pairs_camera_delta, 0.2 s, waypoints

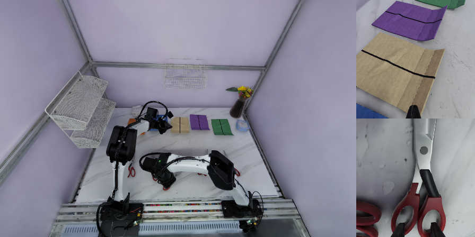R -67 353 806, -2 67 74, 70 54 -47, 24. L -52 60 998, 72 17 68, 41 68 -61, 0. Camera 867, 4 -67 -74

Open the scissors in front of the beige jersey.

R: position x=+0 y=+11 z=+10 rotation rx=-0.5 ry=+0.1 rz=+0.4 grip=-1 | L: position x=+0 y=-1 z=+0 rotation rx=+0.1 ry=-0.5 rz=-0.2
